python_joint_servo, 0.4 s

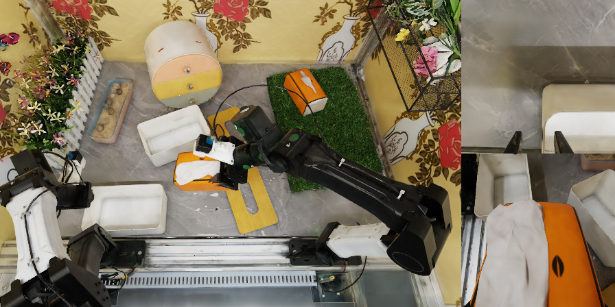R joints 49 77 62 -36 -26 -27, 182 9 213, 6 72 -70, 100 -8 0, 78. L joints 33 50 35 -63 9 31, 144 372 97, 26 -1 -97, 4 -100 2, 27. Camera -103 -20 846, 46 -2 -89, -1 -100 2
right.servo_j([0.849, 1.343, 1.084, -0.628, -0.451, -0.466])
right.gripper.move(0.078)
left.servo_j([0.585, 0.881, 0.618, -1.093, 0.156, 0.545])
left.gripper.move(0.027)

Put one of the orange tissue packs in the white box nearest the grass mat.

right.gripper.move(0.058)
left.servo_j([0.588, 0.879, 0.590, -1.089, 0.162, 0.548])
left.gripper.move(0.000)
